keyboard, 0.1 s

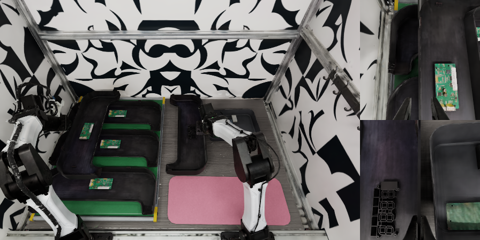R 130 856 598, -3 86 51, 100 4 -1, 4. L -511 760 559, 7 83 56, 100 -8 -1, 24. Camera 911, 1 79 61, 100 -1 0

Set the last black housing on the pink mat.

R> f1 x4
